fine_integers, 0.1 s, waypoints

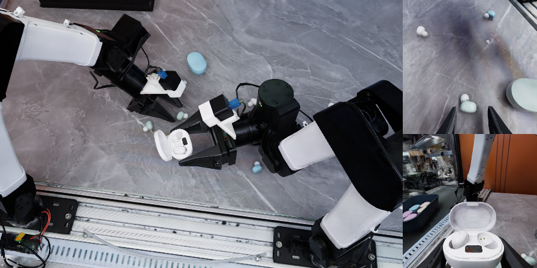R 134 -6 134, -39 92 -2, 92 39 -6, 59. L 261 39 30, -21 -76 -62, -97 26 1, 36. Camera -99 -70 701, 42 5 -91, 13 -99 0
13374,-622,13394,-9549,-13599,-8586,5871,26063,3933,2980,14238,-18424,6821,3559

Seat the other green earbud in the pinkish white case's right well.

13381,-593,13330,-9633,-13636,-8669,4584,26292,3147,2122,13858,-18703,6878,3652
